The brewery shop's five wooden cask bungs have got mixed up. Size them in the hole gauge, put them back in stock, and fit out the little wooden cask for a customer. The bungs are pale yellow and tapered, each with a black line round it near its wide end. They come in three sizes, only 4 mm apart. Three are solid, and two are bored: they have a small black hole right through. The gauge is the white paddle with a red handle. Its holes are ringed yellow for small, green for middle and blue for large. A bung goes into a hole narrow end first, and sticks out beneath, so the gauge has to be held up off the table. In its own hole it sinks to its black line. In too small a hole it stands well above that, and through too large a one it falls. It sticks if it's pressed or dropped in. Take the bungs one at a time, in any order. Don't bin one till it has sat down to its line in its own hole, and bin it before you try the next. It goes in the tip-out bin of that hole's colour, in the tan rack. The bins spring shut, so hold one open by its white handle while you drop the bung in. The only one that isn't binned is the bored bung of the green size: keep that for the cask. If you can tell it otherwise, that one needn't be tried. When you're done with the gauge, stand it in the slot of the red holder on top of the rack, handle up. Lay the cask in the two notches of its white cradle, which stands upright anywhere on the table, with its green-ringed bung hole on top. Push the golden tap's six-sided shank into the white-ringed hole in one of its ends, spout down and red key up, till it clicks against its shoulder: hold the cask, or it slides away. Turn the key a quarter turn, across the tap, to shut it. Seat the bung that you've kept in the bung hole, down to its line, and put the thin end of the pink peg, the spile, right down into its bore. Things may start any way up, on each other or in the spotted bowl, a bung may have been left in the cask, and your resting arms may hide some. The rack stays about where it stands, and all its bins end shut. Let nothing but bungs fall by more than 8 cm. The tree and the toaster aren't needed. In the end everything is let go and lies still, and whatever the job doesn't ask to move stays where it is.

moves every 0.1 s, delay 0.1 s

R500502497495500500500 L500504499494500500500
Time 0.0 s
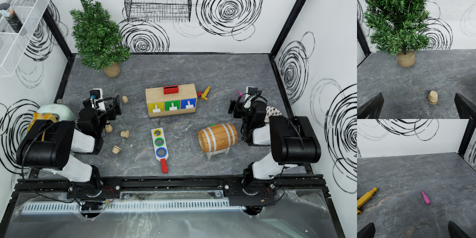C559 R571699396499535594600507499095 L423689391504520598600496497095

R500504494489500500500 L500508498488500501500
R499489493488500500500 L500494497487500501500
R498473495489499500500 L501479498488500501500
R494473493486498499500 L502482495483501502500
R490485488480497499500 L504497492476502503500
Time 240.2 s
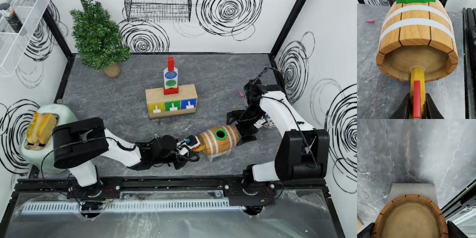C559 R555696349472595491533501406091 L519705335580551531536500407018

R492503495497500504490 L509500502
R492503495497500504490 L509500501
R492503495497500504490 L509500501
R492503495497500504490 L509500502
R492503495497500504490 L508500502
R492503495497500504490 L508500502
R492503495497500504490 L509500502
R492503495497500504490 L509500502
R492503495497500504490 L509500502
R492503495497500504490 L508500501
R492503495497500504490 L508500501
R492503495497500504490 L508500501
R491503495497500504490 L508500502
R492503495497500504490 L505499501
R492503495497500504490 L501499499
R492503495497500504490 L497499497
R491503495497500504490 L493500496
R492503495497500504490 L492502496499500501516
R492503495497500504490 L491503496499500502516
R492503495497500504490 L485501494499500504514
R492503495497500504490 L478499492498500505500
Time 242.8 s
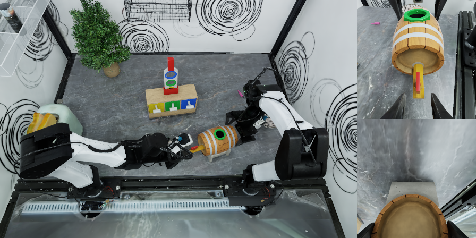C559 R554696348469594489533500406091 L508692331580552531536500407033

R498501497 L468504486491501526500
R498501497 L487515494488502535493
R498501497 L498517498486502539493
R498501497 L506519502486502538496
R498501497 L507519503486501536500
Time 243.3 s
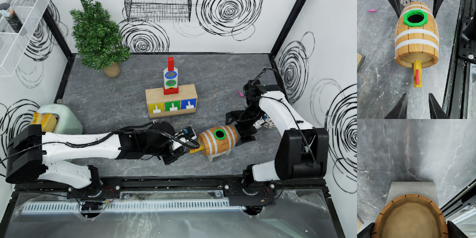C559 R554696348469594489533500406091 L510687331561576523535501406027

R498501497 L504516504489501529500
R498501497 L503511505491501523500
R498501497 L493510501494501516500
R498501497 L488509498496501511500
R498501497 L484509496497501508500
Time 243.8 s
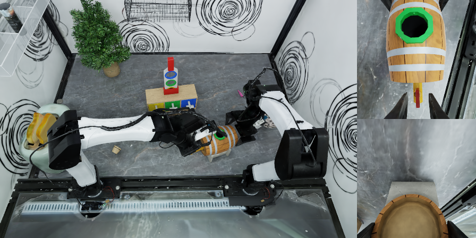C559 R554696348469594489533500406091 L517689334542589516535500406027

R498501497 L487507497498501506500
R498501497 L490505498498501504500
R498501497 L491505498498501503500
R498501497 L493504499499500503500
R498501497 L495503499
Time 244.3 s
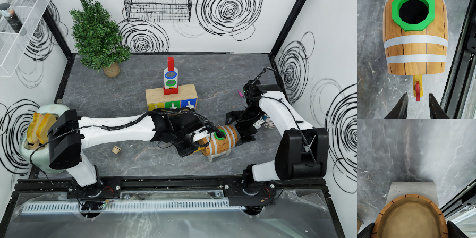C559 R554696348469594489533500406091 L515690333539591514534500406027

R498501497 L496502499
R498501497 L498501499
R498501497
R499501497
R498501497
R498501497 L504506501499500499500
R498501497 L508512502497499498500
R499501497 L508516502497499498500
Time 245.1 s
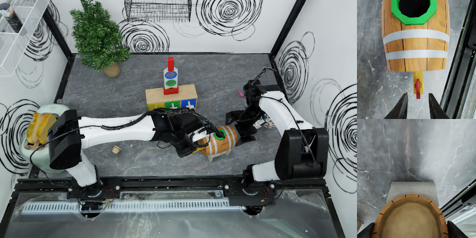C559 R554696348469594489533500406091 L514691333538591514534500406027

R499501497 L508520502497499499500
R498501497 L506518502
R498501497 L505514501
R499501497 L505509502
R499501497 L505506502
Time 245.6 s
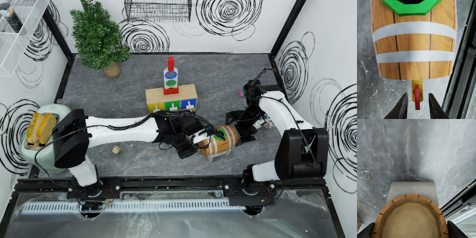C559 R554696348469594489533500406091 L515696333538592512534498406027

R498501497 L505505502
R498501497 L504505502
R499501497 L503505500499501500479
R499501497 L503505497499504501479
R499501497 L501503493499518500491
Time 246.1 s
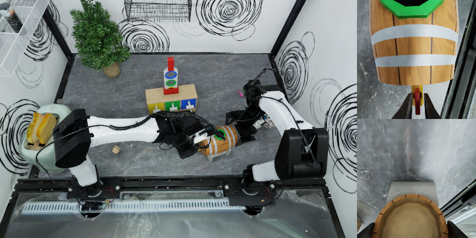C559 R554696348469594489533500406091 L516697333538592512534498406006

R499501497 L501502489499531500500
R499501497 L498503487499548500500
R499501497 L495503485499560499500
R499501497 L492503484498565500500
R499501497 L489503484498567500500
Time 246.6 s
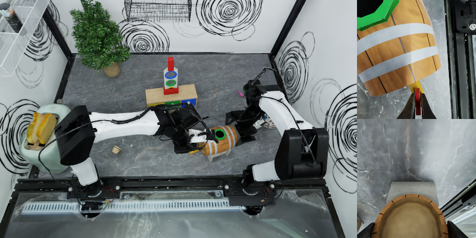C559 R554696348469594489533500406091 L515697333540591489478498403006

R499501497 L486503484497566501500
R499501497 L484503484496566502505
R499501497 L485502485495562501500
R499501497 L485501486495559501500
R499501497 L492502491496549500500
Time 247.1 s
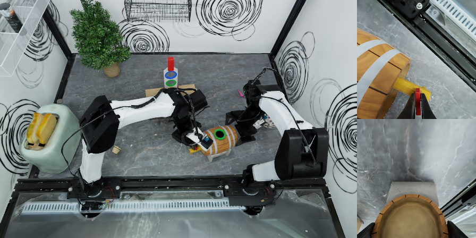C559 R554696348469594489533500406091 L515697334525591466422498437006

R499501497 L500503495497540499500
R499501497 L500503495497526500500
R499501497 L499503495498516499500
R499501497 L499504495498508499500
R499501497 L501504496498505499500
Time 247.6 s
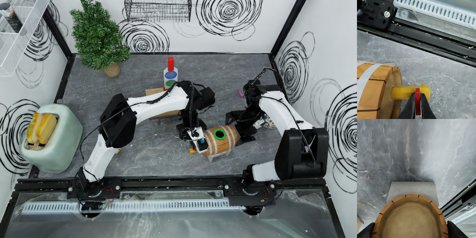C559 R554696348469594489533500406091 L515696334514590459406499466006

R499501497 L501503496498503500500
R499501497 L501503496498502500500
R499501497 L502503496498502501514
R499501497 L501503497498501501514
R499501497 L501502498498500501509
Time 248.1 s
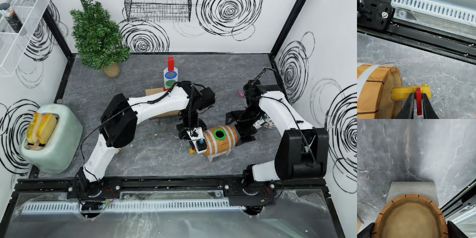C559 R554696348469594489533500406091 L516698334513590458405498468019

R499501497 L499495497
R499501497 L499496497
R499501497 L499496497
R499501497 L499496497
R499501497 L499496497
R499501497 L499496498
R499501497 L499497498
R499501497 L498497499
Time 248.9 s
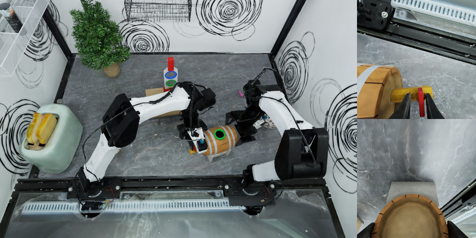C559 R554696348469594489533500406091 L516698334513590457405498468019

R499501497 L499498499
R499501497 L499498499
R499501497
R499501497
R499501497
R499501497
R499501497
R499501497
R499501497499500500514 L496491501500500501500
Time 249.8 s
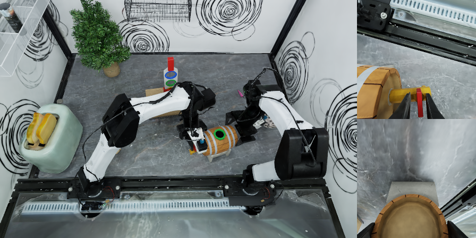C559 R554696348469594489533500406091 L515698333512589457405497468019

R499501497 L492484502499500503500
R499501497 L486477509500494504500
L481475516502489506500
R502497500 L457482519503477513531
R503497499 L438485523505466517531
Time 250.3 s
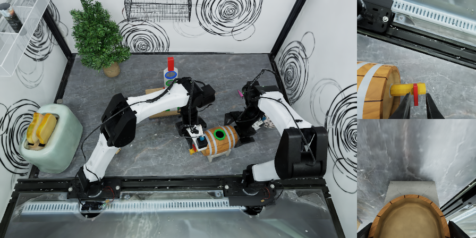C559 R553697348467594488533499406094 L512691335512589457408493461034

R504496499500499499500 L418492519505456524516
R505495499 L413499516506451527500
R507493500 L420504515506447530500
R509492499 L425507516506443532500
R511490501500497499500 L430507515506441533500
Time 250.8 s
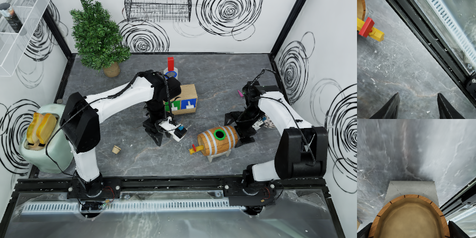C559 R554697347467594487533498405094 L478687338506594465459470414050

R513489503501497499500 L428506512506440534500
R514487507502495499500 L428506507507440533500
R516488510504494499500 L428506504507440533500
R519489525512487500500 L433513507509441531500
R523491538519481500500 L439520512511442529500
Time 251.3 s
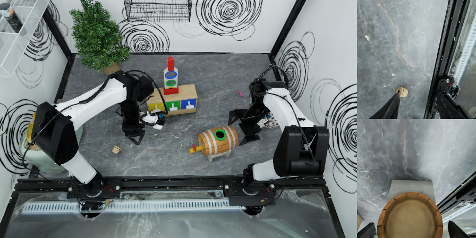C559 R558693350466593489537502407094 L454688339496595471538474411050

R524497560531468498500 L446541520510446527500
R523503579542458496500 L452557529510450526500
R523505591548451492500 L459559525507461523500
R525503597552449489500 L464554518504470520500
R528502600553448484460 L475535513504482514500
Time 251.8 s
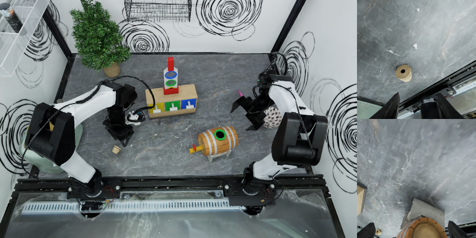C559 R566697374468594512574532441084 L439705342487593466582491444050

R529502601555449480460 L483520511505490509500
R530505599554449476460 L489510510505495506500
R530508596554450473474 L489508507503497506500
R529513583549455472484 L489507504502498506500
R527517570543459472500 L488507504501499506500
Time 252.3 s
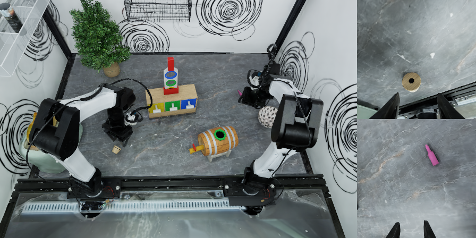C559 R575706401474587543596525508029 L437708344486594469586496449050

R522516552534468476500 L490506502501499505500
R518512541527475481500 L493505501500500503500
R512501530521484487500 L496502501
R508494523516489492500 L499501501
R505491518512493495500
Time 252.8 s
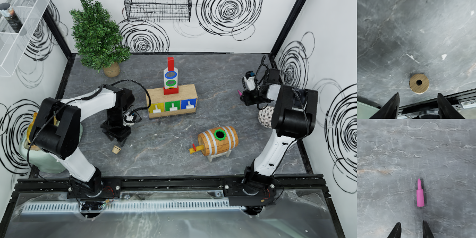C559 R580713409476581553594506533029 L435709345482594470586500449050

R504492515510496497500
R504493513508497498500
R504494512507498499500
R503495510506498499500
R502497507504499499500
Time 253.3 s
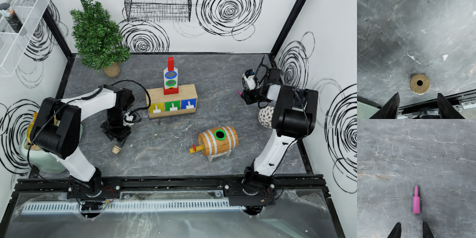C559 R581711412476579557593502536029 L435709345482594469586500449050

R501497505
R500498502
hold
hold
hold
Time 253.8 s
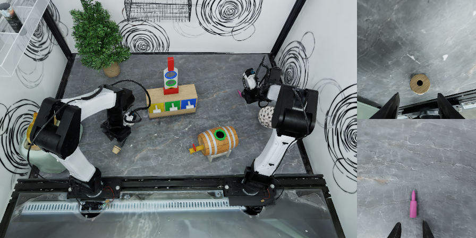C559 R581711413476577559593500537029 L435709345482594469586500449050

R500506507 L501505498501499499500
R500513513500501500500 L501510497503499498500
R499517515 L500515495
R499514515 L500516496502499499500
R497506514 L501514499503499499500
R497502513502502499500 L501513499
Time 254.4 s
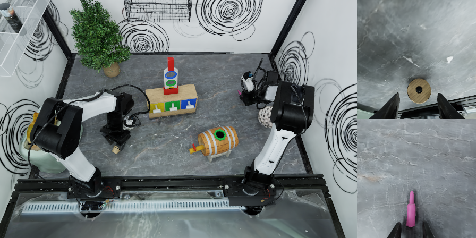C559 R580719415475578557593502537029 L434714343482594469586500449050

R499500510 L500511497501499499500
R501499507 L500509497
R502499505 L501505499
R502499504 L501504499
R502499504 L500503499
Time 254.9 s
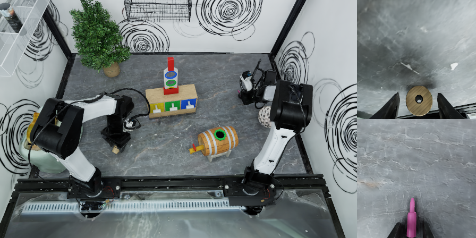C559 R580719416475577558593502538029 L434717342483594470586500449050

R502499504 L500502499
R502499503 L500502498
R501500502 L500502498
R501500500499500500477 L500501497499499501473
R500502498499500500477 L499500496498499501473
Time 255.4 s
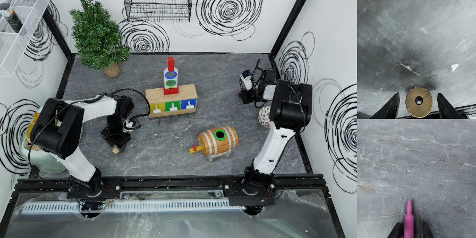C559 R580718418477578559593501536013 L434717342483594470586500449035

R498497495497500502490 L499492496498499501486
R497492492495501503500 L498485494497499501491
R495482486492507510500 L503472501501500500491
R493471480489513516500 L509460511507500498491
R490459467484525527491 L522443525518503493490
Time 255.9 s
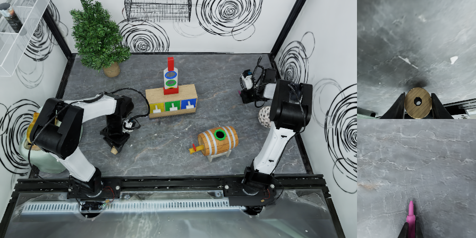C559 R579716414475582552596512527010 L435711344484595472586500449033

R488448460481536536491 L531431532526505489490
R486445452477543542491 L538420529530508486490
R486450445473546545491 L541415526532508483490
R482458438469547546491 L547419522531509480490
R478463434467547547491 L554424522530510477490
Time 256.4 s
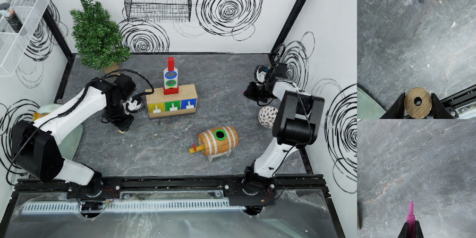C559 R577696400465580549579553470010 L450681355503599513580506440033

R474466431465547547491 L573445525526513475490
R473467431464547546491 L589461531523516473490
R471468431462547546491 L603474529520518473490
R469469432461546545491 L610478527518519472490
R467470432460546545491 L614474518517520471490
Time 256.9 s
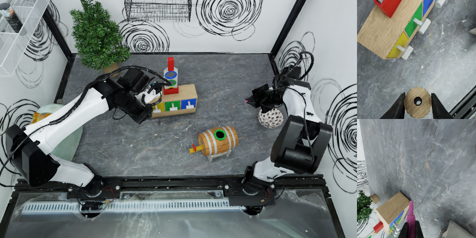C559 R570681378452576543515556418010 L481676361530592526564500423033

R466471432459545545491 L615468511517521468490
R467474436462542542491 L616462501517521466490
R468476439464539539491 L615459493517521465490
R472482450471531532491 L610457482518521463490
R477487460478524525491 L605456474518520461490
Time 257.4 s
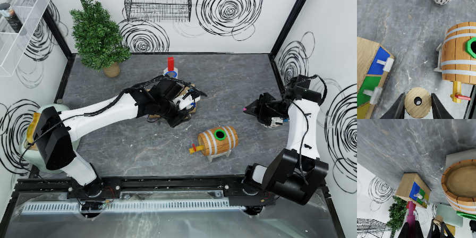C559 R561670359443570543456518412010 L519675356562575524540496408033

R484495474485515518491 L585466466514518465490
R489500483490508512491 L566481461510516471490
R492502489493504509491 L542491470506511479490
R493502491495502506491 L528493482505507484490
R494502492497501505491 L520484493504503486490
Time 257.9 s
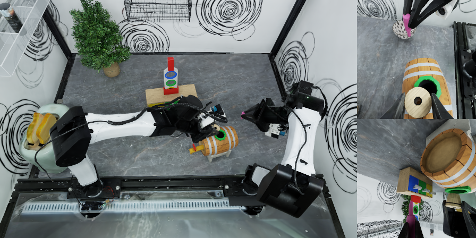C559 R559669356441568543447507416010 L536678344578560517524497403033

R494502492497500505491 L515484496503502489490
R495502493498500504491 L513484496502502491490
R497500495 L512484496502502492490
R498499497 L511484496502502492490
L511484496502502492490
